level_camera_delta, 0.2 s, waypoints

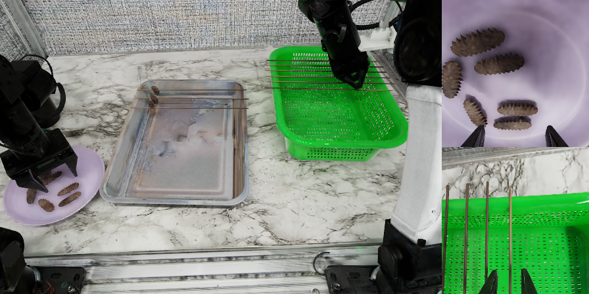R 295 369 522, 55 84 3, -9 9 -99, 19. L -338 450 319, 0 100 -1, 77 1 64, 54. Camera 500, -2 75 66, 100 2 0

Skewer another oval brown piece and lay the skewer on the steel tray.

R500500500500500500499 L503513499500499499499
